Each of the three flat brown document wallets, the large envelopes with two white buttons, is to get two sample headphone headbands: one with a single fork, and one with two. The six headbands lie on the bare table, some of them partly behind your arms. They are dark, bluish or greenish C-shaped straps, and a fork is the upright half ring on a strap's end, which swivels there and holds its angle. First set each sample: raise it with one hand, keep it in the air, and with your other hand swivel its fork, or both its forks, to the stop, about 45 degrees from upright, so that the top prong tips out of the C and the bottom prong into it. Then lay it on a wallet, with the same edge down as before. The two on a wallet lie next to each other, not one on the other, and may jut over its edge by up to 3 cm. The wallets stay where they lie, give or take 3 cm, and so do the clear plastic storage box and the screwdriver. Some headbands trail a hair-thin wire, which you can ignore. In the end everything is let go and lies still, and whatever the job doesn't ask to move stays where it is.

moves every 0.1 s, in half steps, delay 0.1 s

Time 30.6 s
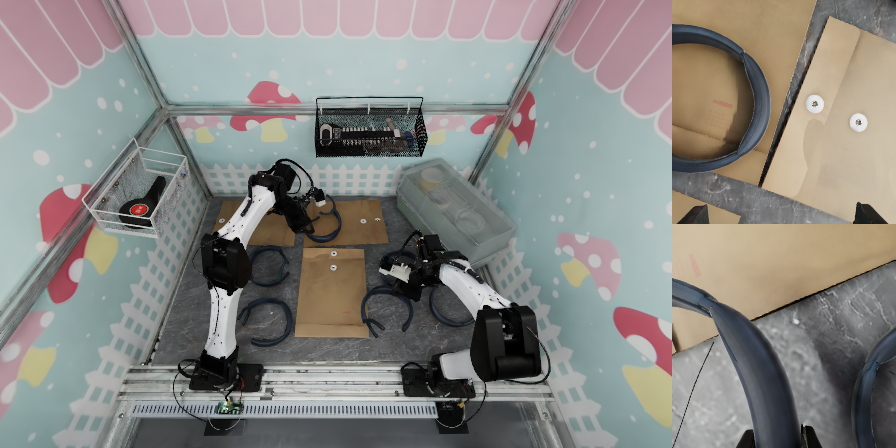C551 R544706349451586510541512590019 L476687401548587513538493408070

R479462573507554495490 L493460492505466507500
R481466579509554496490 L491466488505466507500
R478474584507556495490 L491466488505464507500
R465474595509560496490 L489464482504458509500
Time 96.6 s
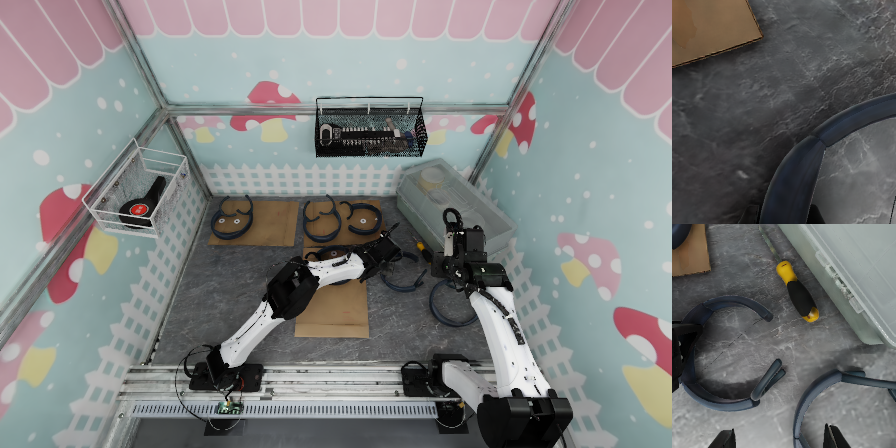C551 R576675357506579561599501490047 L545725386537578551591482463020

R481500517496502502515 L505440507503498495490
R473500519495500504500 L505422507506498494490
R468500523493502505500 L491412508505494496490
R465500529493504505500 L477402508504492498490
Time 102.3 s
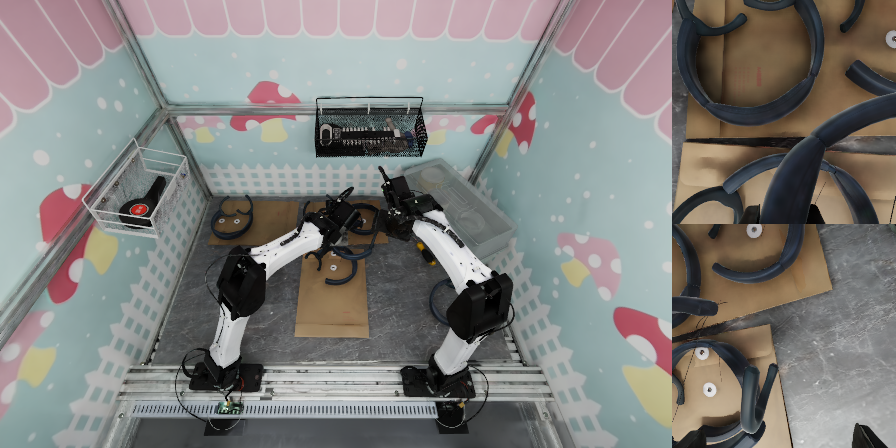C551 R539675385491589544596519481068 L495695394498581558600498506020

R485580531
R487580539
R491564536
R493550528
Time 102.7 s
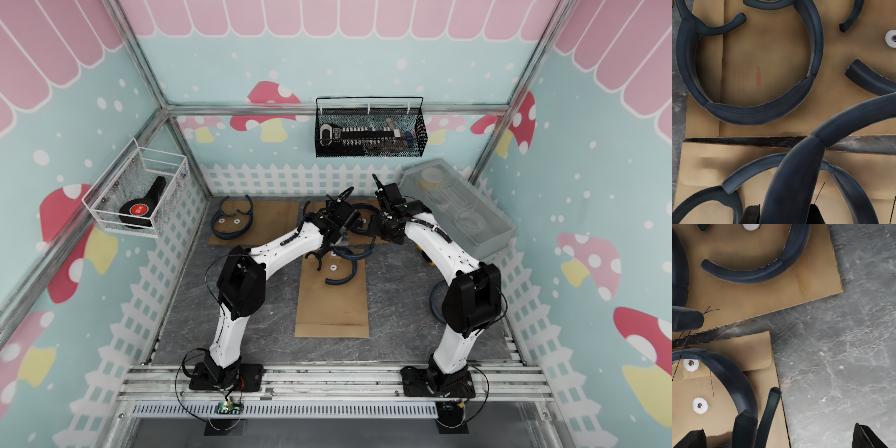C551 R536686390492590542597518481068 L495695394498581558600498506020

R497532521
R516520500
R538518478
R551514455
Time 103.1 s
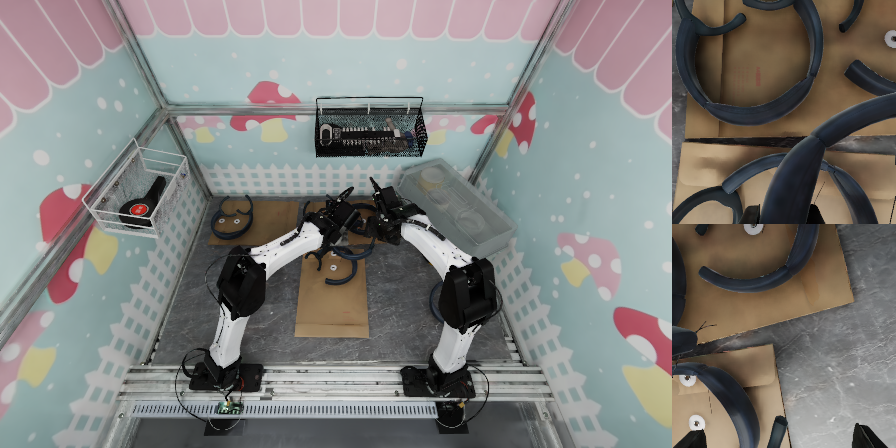C551 R535692392491590543597518482068 L495695394498581558600498506020

R558492450
R561484454509500500500
R569500452506500497500 L491498504
R555508464 L487500502502496504490
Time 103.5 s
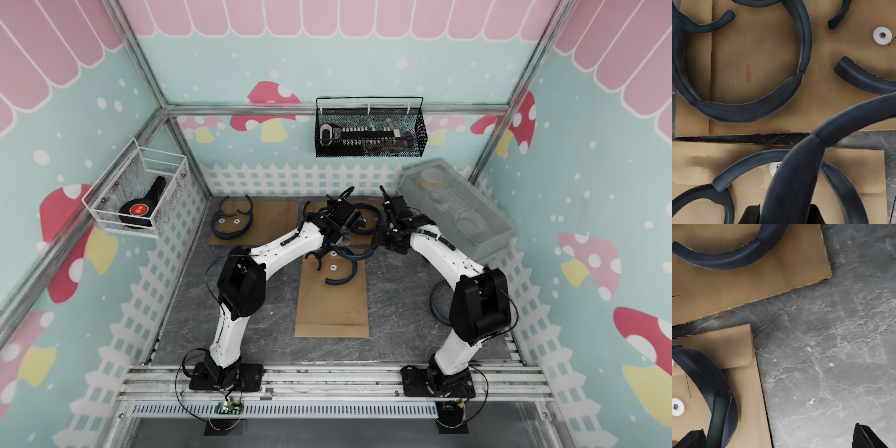C551 R541693385489589543596521481069 L497695394501582557600496504020

R543508476499500493500 L485500503504494505490
R519482490498502492500 L480500507503494506490
R499458497496502491500 L478502506503494506490
R504430481496502491500 L480502507503494506490
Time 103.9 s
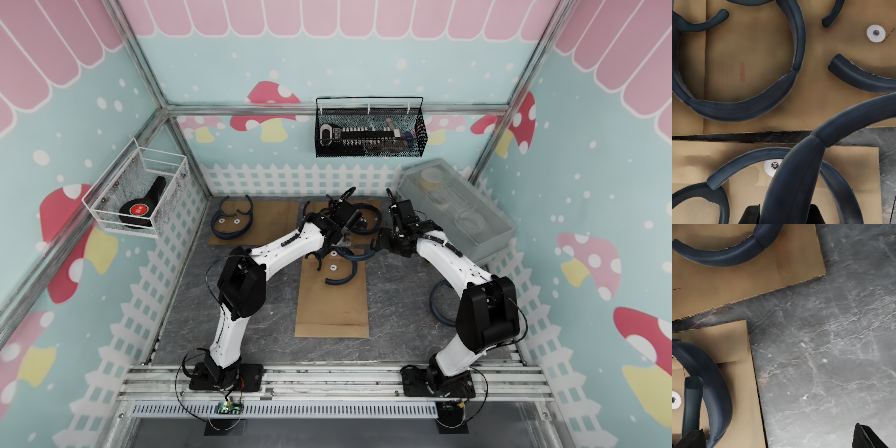C551 R543692384487588545596523483069 L497694394501581558600496503020

R514418464496504491500 L488504500
R522424441493504492500 L513502489
R528416431493504492500 L525502484497506494490
R523432447497504494500 L527500485497506494490
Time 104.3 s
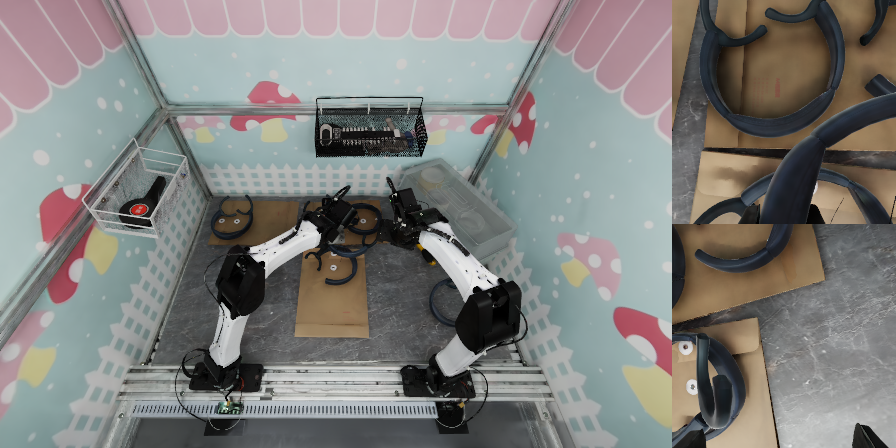C551 R543680382489589544596521483069 L491695397494580560600501509020

R519458462498504495500 L523500488497506494490
R516490472496504495500 L517500491497506494490
R514502480496504495500 L509498496498504495490
R511498488 L504498500
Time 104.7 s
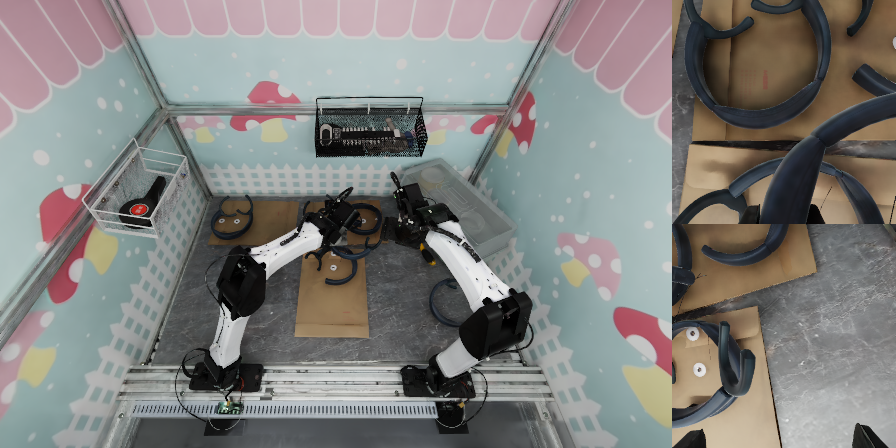C551 R544673377489589544596520482069 L494695395496581559600499507020

R510496490 L502494501
R509496492 L501492503
R506496494 L500492504
R505498496 L500492504
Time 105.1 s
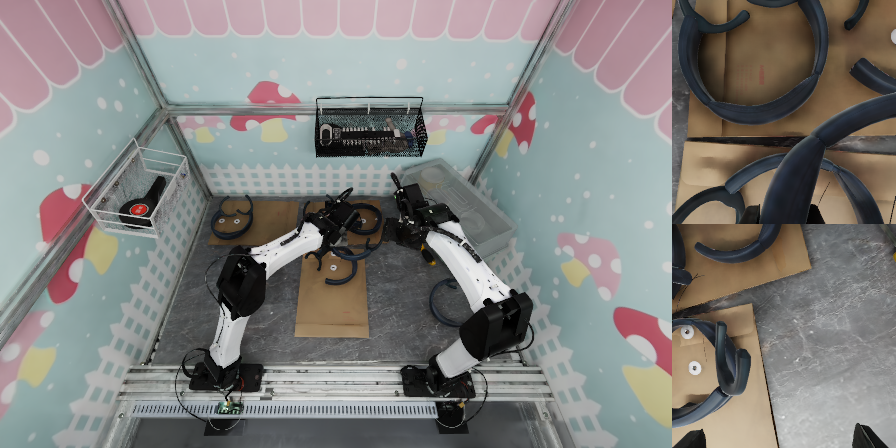C551 R545673376491590543596519481069 L494696394497582558600499506020

R502502497 L501490503
R501506498 L502492501
R500504500 L500492500
L497494501
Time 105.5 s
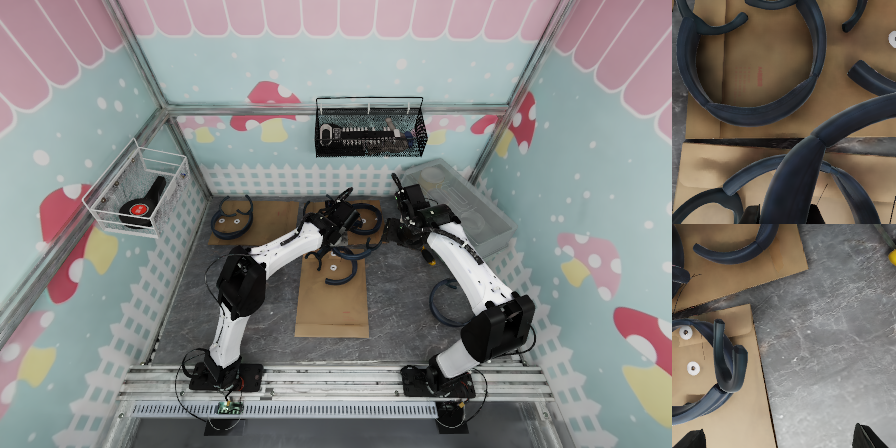C551 R545673376491589544596519481069 L495696395498581558600498506020

L497496501
hold
hold
hold
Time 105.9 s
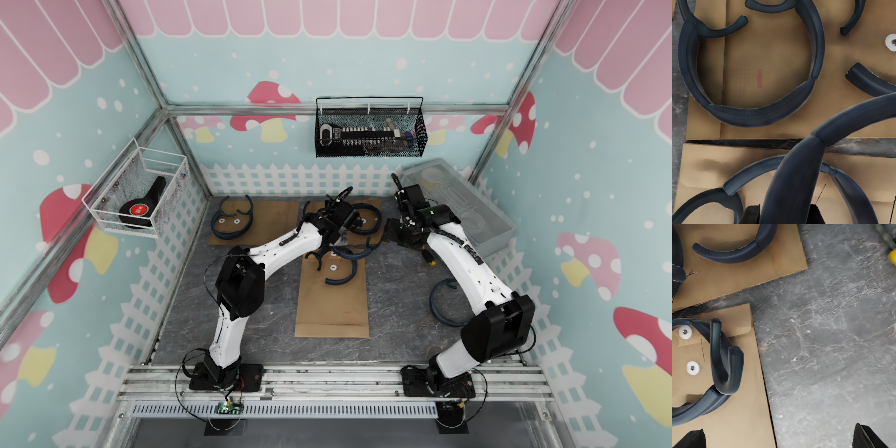C551 R545673376491590544596519481069 L495695395498581559600497506020

hold
R512504491501492498500 L476500509497488501490
R526510478501486494500 L450498520497476501490
R540514465502478492500 L425498526495466502490
R546508464505474491500 L407494534496456502490
R537502475506474494500 L418492531497460501490
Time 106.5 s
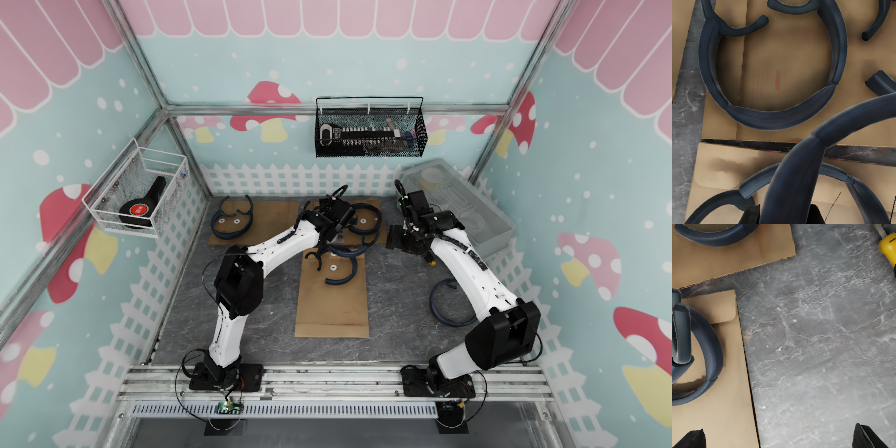C551 R549676371493591542598515485069 L489695397494582557599497514020

R535504474506470494478 L421498526496460502490
R537512471504466493478 L418506523494460503490
R536514470504468493488 L424510521494462503490
R534512469504466493500 L414518525493460505490
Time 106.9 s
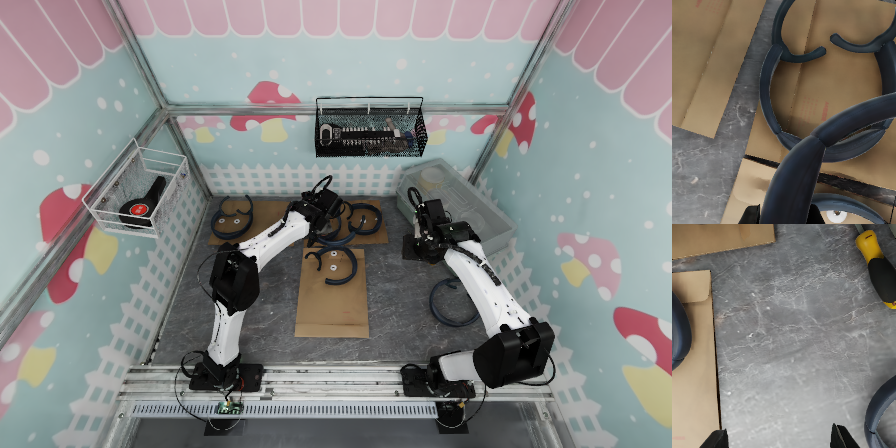C551 R557678365493591542599510495047 L477691401485582556595495532020

R532512468506464494500 L411528523492458507490
R531514469506468494500 L417532520491462508490
R532514468506466494500 L414536518489460507490
R529512468506466494500 L409534518490460506490
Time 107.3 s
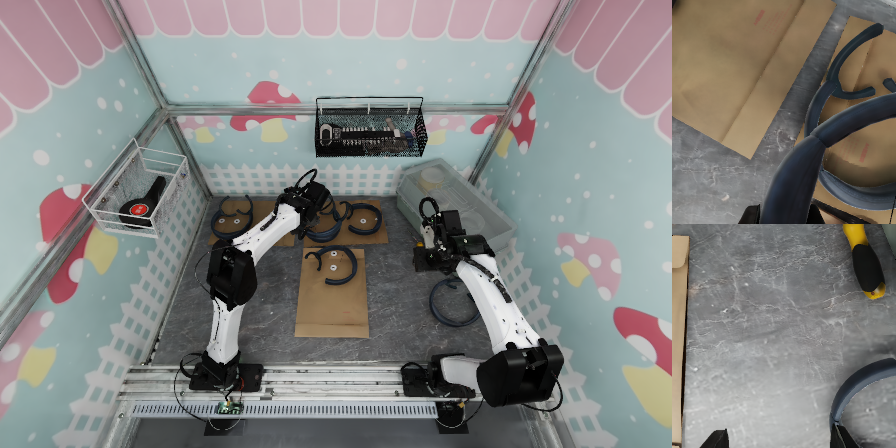C551 R564680359492591541600505507047 L465691406476582551587495549020

R527512472506468494500 L415534516492462507490
R524514470504466493500 L410536513492462507490
R522516469504466493500 L408538512492462507490
R525518468503468495500 L408538512492462507490
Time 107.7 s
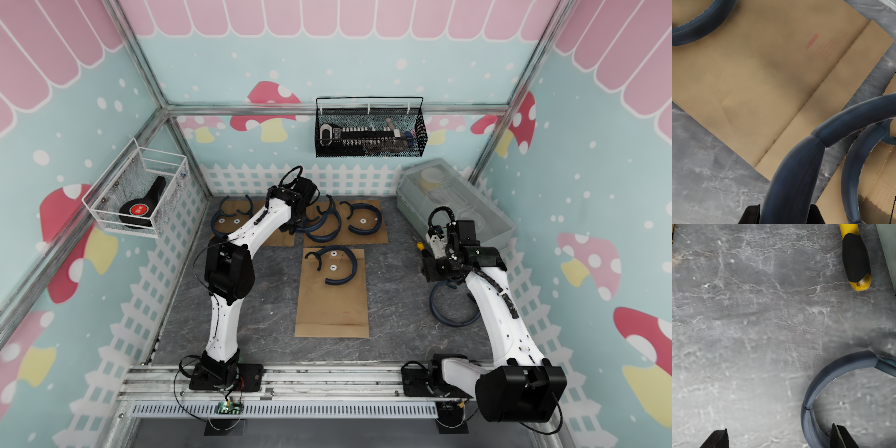C551 R571682354492591542598500519047 L452693409468583545577495563020

R524518465503468495500 L405540513492460507490
R521518466503468495500 L404542512492460507490
R518518464503468495500 L407544509492462507490
R518520460503466495500 L413558515490458506490
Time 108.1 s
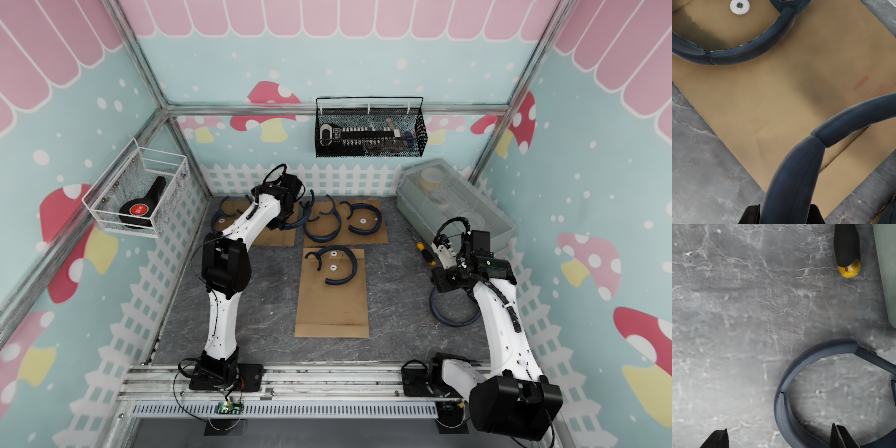C551 R577685348493590542596495528047 L438695412460583538564496576020

R522522457501464494500 L423570523492454507490
R512518467502470497500 L446566518492462507490
R509520468501468498500 L466582508490466506490
R508520470501470498500 L480586503490470506490
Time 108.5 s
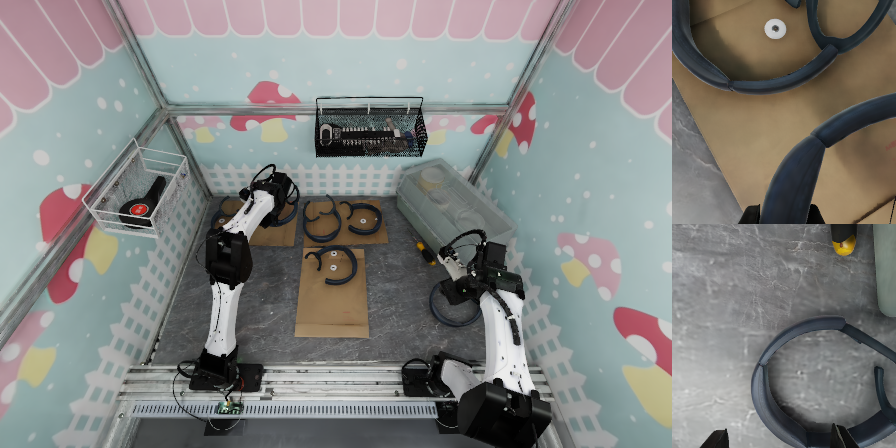C551 R582688342493591542592489538047 L428702417454584530549495587020

R508518470501472498500 L487580506492472507490
R506516469503472499500 L486580501492478507490
R504516472503472499500 L486572492491482508490
R504516472503474499500 L485564489492488509490
